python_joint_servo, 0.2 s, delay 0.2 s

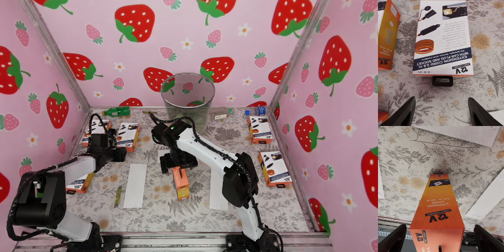R joints 48 117 111 -86 -2 35, 248 -19 157, -5 -1 -100, 23 -97 0, 92. L joints -1 91 45 -4 2 2, 389 291 73, 64 -5 -77, -7 -100 0, 72. Camera -116 -57 885, 63 0 -77, -1 -100 0
right.servo_j([0.834, 2.042, 1.932, -1.509, -0.033, 0.609])
right.gripper.move(0.092)
left.servo_j([-0.021, 1.581, 0.777, -0.070, 0.033, 0.043])
left.gripper.move(0.072)

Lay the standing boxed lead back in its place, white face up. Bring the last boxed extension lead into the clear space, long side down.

right.servo_j([0.788, 1.867, 1.898, -1.505, -0.213, 0.899])
right.gripper.move(0.088)
